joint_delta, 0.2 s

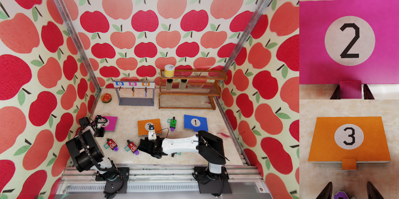R joints 76 111 70 -30 41 62, 206 61 67, 70 8 -71, 11 -99 0, 51. L joints 35 87 39 -20 17 35, 277 436 29, 47 -4 -88, -6 -100 1, 30. Camera -131 77 889, 64 0 -77, -1 -100 0

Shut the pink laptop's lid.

R501506503496500499501 L491517508483474500496
